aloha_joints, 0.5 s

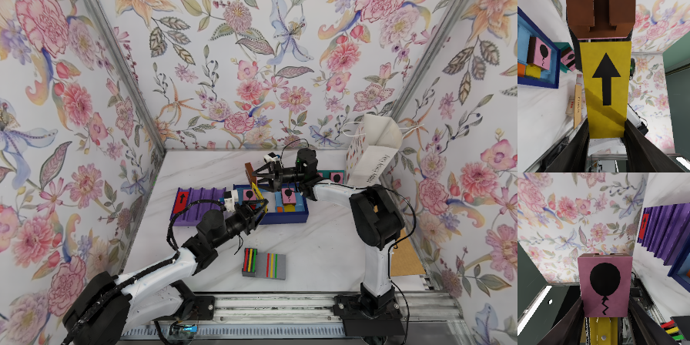R joints 28 116 75 38 -69 90, 361 65 249, -12 99 -1, -4 -2 -100, 53. L joints -41 60 23 36 13 -91, 244 40 256, 59 -81 -2, 3 0 100, 43. Camera -135 57 881, 64 0 -77, -1 -100 0
[-0.720, 1.055, 0.408, 0.632, 0.227, -1.587, 0.46, 0.491, 2.020, 1.308, 0.671, -1.204, 1.571, 0.57]

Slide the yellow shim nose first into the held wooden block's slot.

[-0.681, 1.106, 0.418, 0.680, 0.242, -1.597, 0.32, 0.491, 2.020, 1.308, 0.671, -1.204, 1.571, 0.43]
